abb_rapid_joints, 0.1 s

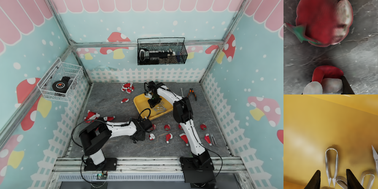R joints 29 145 128 -70 -5 -12, 434 -55 33, 1 8 -100, 65 -76 -6, 39. L joints -58 98 52 -38 -7 -51, 173 70 15, 14 0 -99, -8 -100 -1, 34. Camera -121 42 884, 63 0 -78, -1 -100 0
T_ROB_R: MoveAbsJ [28.8,144.6,127.8,-70.0,-4.9,-12.3], vmax, fine, tool0;
T_ROB_R: g_MoveTo 39.2;
T_ROB_L: MoveAbsJ [-57.8,98.2,51.5,-37.9,-7.1,-51.4], vmax, fine, tool0;
T_ROB_L: g_MoveTo 34.2;

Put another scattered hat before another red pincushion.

T_ROB_R: MoveAbsJ [28.7,144.2,127.7,-69.7,-4.9,-12.3], vmax, fine, tool0;
T_ROB_R: g_MoveTo 40.2;
T_ROB_L: g_MoveTo 29.2;
